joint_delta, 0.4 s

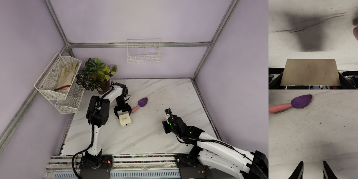R joints 43 51 26 -22 18 19, 222 -157 110, 66 23 -71, 31 -95 -1, 32. L joints -22 123 98 -85 17 -34, 289 136 73, -42 -14 -89, 27 -96 3, 78. Camera -117 63 888, 63 -1 -77, -2 -100 0

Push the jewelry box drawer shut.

R330398484400402389501 L515460523465460640495
